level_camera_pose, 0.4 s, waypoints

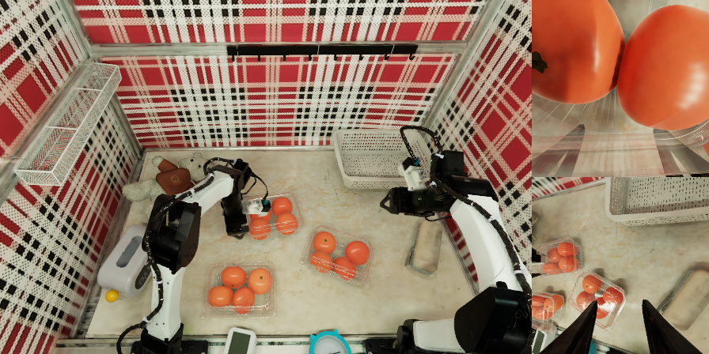R 354 672 451, -26 86 45, 96 26 6, 59. L -96 845 489, 5 100 -4, 22 -5 -98, 89. Camera 890, 0 77 64, 100 0 0
R589668363474586545596526506059 L476711372505600496522495402089

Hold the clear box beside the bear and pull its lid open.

R589668363474586545596526506060 L474699372505600500528498404088
